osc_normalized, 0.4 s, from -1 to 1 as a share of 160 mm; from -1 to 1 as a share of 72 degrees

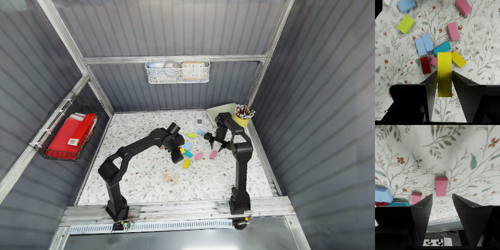R 333 -243 56, -35 21 -92, -52 -85 0, 40. L 305 7 101, 12 -31 -94, -92 -38 0, 25. Camera -129 -53 892, 63 -1 -78, -4 -100 -2

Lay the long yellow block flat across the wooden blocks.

[0.000, 0.000, 0.000, 0.000, 0.000, 0.000, 0.07, -0.625, 0.169, 0.026, -0.023, 0.003, -0.342, 0.53]
